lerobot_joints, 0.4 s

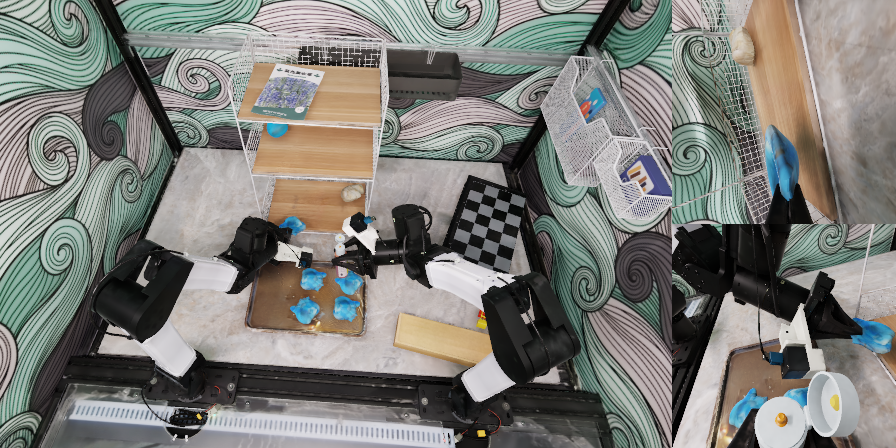R joints 27 92 46 10 -56 -17, 273 -6 160, 4 94 -33, 97 -11 -20, 27. L joints -23 96 32 34 0 91, 385 136 75, 80 -36 -49, -44 21 -87, 1. Camera -132 -21 894, 56 3 -83, 6 -100 1
{"right_j1.pos": 26.7, "right_j2.pos": 91.6, "right_j3.pos": 46.0, "right_j4.pos": 10.5, "right_j5.pos": -55.6, "right_j6.pos": -17.2, "right_grip.pos": 30, "left_j1.pos": -22.8, "left_j2.pos": 96.2, "left_j3.pos": 32.0, "left_j4.pos": 34.4, "left_j5.pos": 0.5, "left_j6.pos": 91.4, "left_grip.pos": 1}

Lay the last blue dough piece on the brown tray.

{"right_j1.pos": 26.7, "right_j2.pos": 91.6, "right_j3.pos": 46.0, "right_j4.pos": 10.5, "right_j5.pos": -55.6, "right_j6.pos": -17.2, "right_grip.pos": 0, "left_j1.pos": -21.7, "left_j2.pos": 80.4, "left_j3.pos": 20.2, "left_j4.pos": 26.6, "left_j5.pos": 6.9, "left_j6.pos": 95.2, "left_grip.pos": 0}
